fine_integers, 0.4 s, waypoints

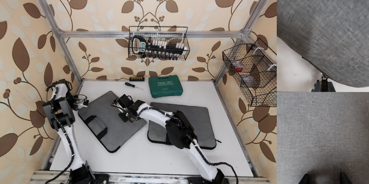R 374 155 45, 33 37 -87, 76 -65 1, 40. L 434 508 26, 0 -2 -100, -100 -3 0, 7. Camera -100 30 853, 64 4 -76, 3 -100 -2
37405,15536,4512,-25856,-11956,-6935,3966,43362,50755,2575,22415,-21861,197,739

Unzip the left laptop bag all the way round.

36046,13964,2357,-26086,-12099,-6485,4000,46367,47868,1672,21207,-23640,-703,0
